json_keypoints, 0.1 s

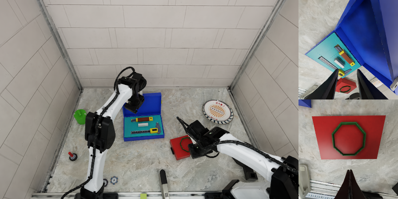R 203 -179 85, 16 3 -99, 26 -97 1, 0. L 436 129 152, 19 -8 -98, 84 -50 20, 43. Camera -122 66 886, 65 -1 -76, -1 -100 1
{"right": {"points": [183.3, -183.3, 203.5, 200.0, -169.7, 85.1, 205.2, -189.0, 85.3]}, "left": {"points": [413.3, 138.3, 269.4, 462.5, 113.2, 158.3, 409.0, 144.9, 145.6]}}

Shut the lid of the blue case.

{"right": {"points": [183.8, -183.0, 207.4, 202.0, -168.6, 89.3, 207.1, -188.0, 89.4]}, "left": {"points": [406.1, 133.1, 310.1, 466.0, 106.8, 204.5, 422.9, 152.3, 188.4]}}
